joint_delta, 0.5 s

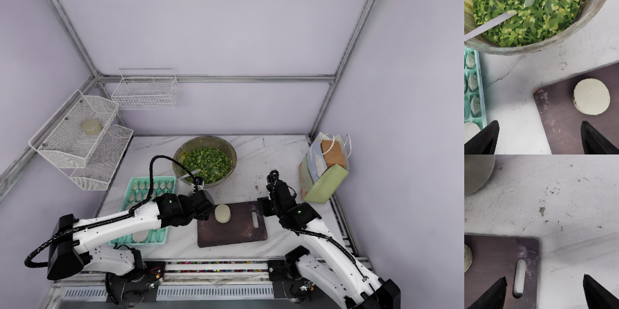R joints 27 48 40 -44 12 13, 226 -217 140, 61 11 -78, 18 -98 0, 79. L joints -62 78 61 -52 -31 -43, 211 77 150, 58 -5 -81, -21 -97 -9, 80. Camera -131 -60 876, 64 -1 -77, -1 -100 0

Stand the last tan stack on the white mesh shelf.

R500500500500500500501 L432548461630474463501
